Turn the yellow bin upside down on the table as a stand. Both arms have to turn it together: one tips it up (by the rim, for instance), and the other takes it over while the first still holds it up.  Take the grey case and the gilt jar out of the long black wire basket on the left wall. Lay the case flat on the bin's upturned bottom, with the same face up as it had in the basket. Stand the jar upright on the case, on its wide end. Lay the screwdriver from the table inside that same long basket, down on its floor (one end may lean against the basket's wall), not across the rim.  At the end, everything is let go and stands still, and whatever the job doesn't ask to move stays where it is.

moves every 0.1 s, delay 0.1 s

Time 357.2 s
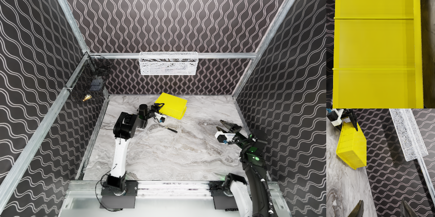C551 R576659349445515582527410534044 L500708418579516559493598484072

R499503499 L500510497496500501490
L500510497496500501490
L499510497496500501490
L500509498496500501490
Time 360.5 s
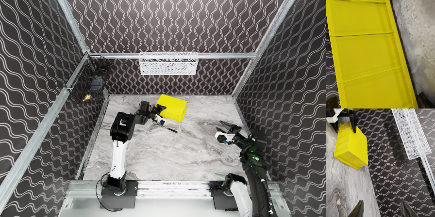C551 R576660349446516582527411535045 L499714410577544547466590472092

L457486492497491506500
L456477493500491504500
L465454499500483497500
L476431506501475490500
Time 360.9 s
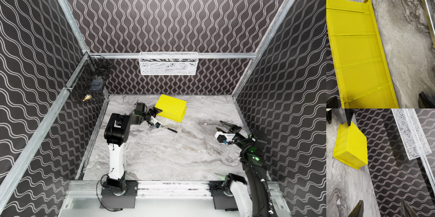C551 R576660349446516582527411535045 L489714401572554542461583460092

L487408514503469484500
L492386524509465479500
L492373522515463476460
L488371513518461473460
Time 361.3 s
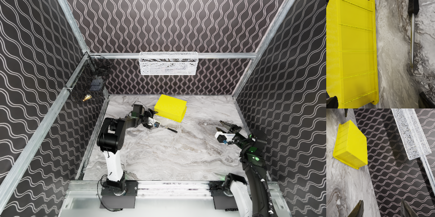C551 R576660349446516582527411535045 L485708394564560548476575438084

L483376503518459472469
L481376502519457470491
L481374502520457469495
L479373499520456468500
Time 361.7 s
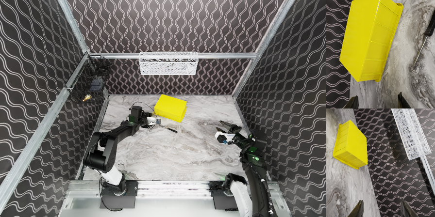C551 R576660349446516582527411535045 L482693384552557564508571430045

L476376495518455468500
L473380491517455467500
L469383489516455466500
L466382489517454465500
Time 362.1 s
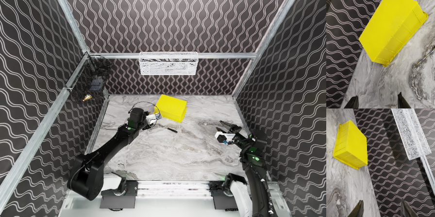C551 R576660349446516582527411535045 L478675374531555578545564438045

L462376492519454464500
L459374491520454463500
L450377494520454462500
L444382494520454462500
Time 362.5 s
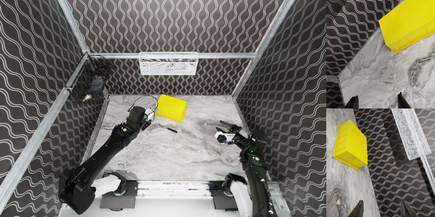C551 R576660349446516582527411535045 L470658368508555583574552458045

L434387501520455462500
L426392507520457463500
L425403516521462467500
L433414519522469471500
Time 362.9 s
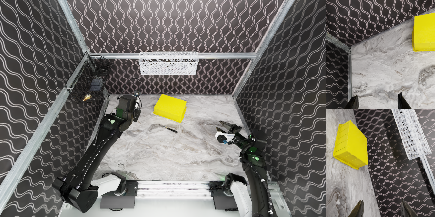C551 R576660349446516582527411535045 L453642368488557581592536488045

L445422520522476475500
L451422523524479478500
L454420525526481481500
L455421525527482484500
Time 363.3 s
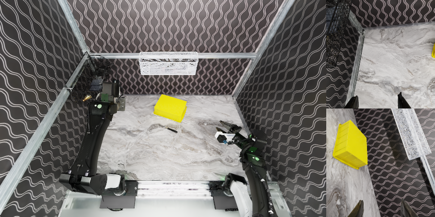C551 R576660349446516582527411535045 L432636374477567571597519514045

L457426527527483487500
L459432529526485490500
L464435528526486493500
L467436527526487495500
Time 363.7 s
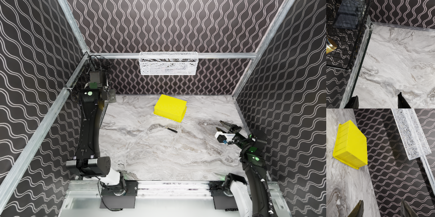C551 R576660349446516582527411535045 L420635380474573564596510527045

L473435523527489498500
L476433520528490499500
L482432516529492501500
L485431514530493503500
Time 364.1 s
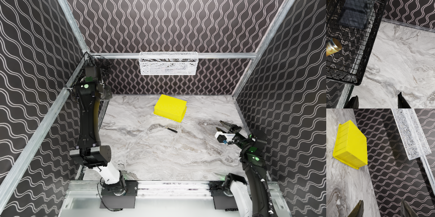C551 R576660349446516582527411535045 L416635383475576559594507532045

L488431514531493504500
L488431515531493504500
L488430515532493504500
L488430515532494504500
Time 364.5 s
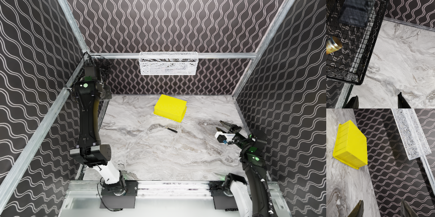C551 R576660349446516582527411535045 L416635383475577559594506533045

L488433516531494505500
L489439515528495505500
L491449517524497505500
L493464519519498504500
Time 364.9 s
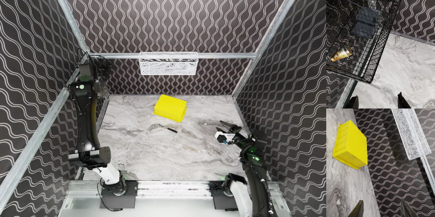C551 R576660349446516582527411535045 L414626382471569567593502537045

L494477520514500503500
L496485520510500502500
L498489517508501502500
L499492514506501501500
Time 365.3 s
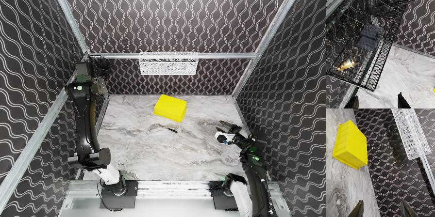C551 R576660349446516582527411535045 L413620384469561573592500539045

L499495512504501501500
L500499509
L500501506
L501502504
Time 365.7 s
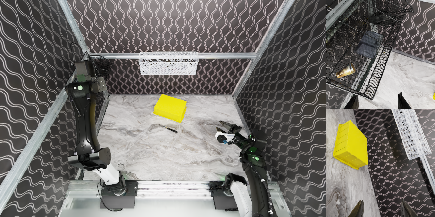C551 R576660349446516582527411535045 L412618386469557576592499539045

L501502501
hold
hold
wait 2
L486496518504506506535
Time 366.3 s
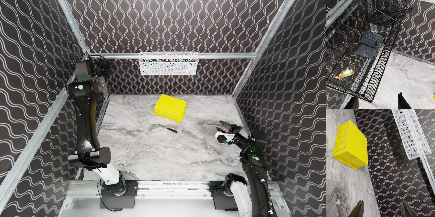C551 R576660349446516582527411535045 L412618387469558576592499539045

L470491538509511512535
L458491553511515516519
L458493560511517518500
L470499556508519517500
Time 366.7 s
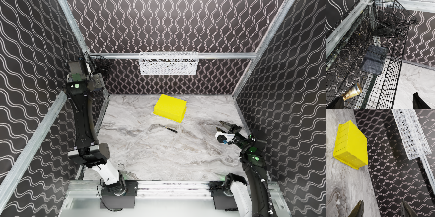C551 R576660349446516582527411535045 L400620399469550581595507531079

L481497548507520515500
L488496539505519514500
L489499535504518513500
L492510531500515511500
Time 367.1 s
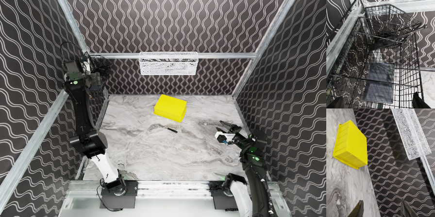C551 R576660349446516582527411535045 L393624413478545587597519515079

L494521528496513510500
L498527523491515514500
L501528517488517519500
L500531509487514514500
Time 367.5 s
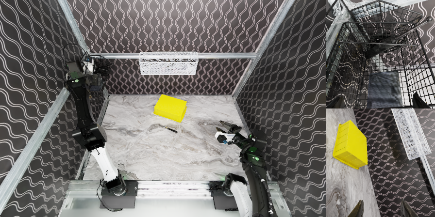C551 R576660349446516582527411535045 L391631421483547587596529502079

L498534503486510507500
L498531501490505498500
L496527500493501492500
L497521497494499490500
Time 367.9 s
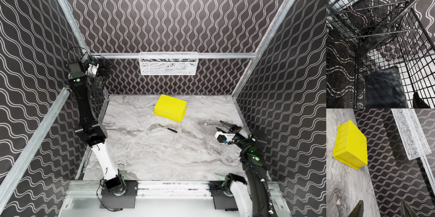C551 R576660349446516582527411535045 L390640424487555583593536490079

L497517498496498489500
L499514499497498491500
L501510498497499493500
L501506498498499495500
